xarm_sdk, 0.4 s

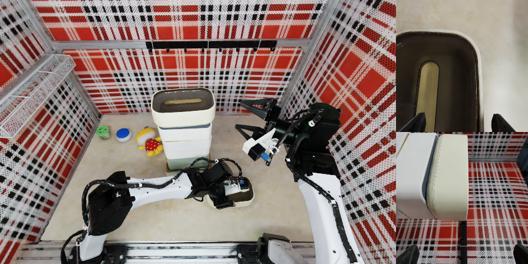R 299 -193 439, 50 87 0, -1 1 100, 95. L 195 -199 82, 3 -63 -78, -100 -5 1, 62. Camera -53 -65 795, 64 0 -77, -1 -100 -1
right.set_servo_cartesian([299.0, -192.9, 438.8, 90.1, 0.7, 150.2])
right.set_gripper_position(845)
left.set_servo_cartesian([195.3, -199.0, 82.4, 179.6, -39.2, -86.9])
left.set_gripper_position(556)

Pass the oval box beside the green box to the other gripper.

right.set_servo_cartesian([298.9, -192.8, 438.9, 90.1, 0.7, 150.2])
right.set_gripper_position(846)
left.set_servo_cartesian([196.1, -214.8, 66.6, 180.0, -40.2, -87.3])
left.set_gripper_position(560)
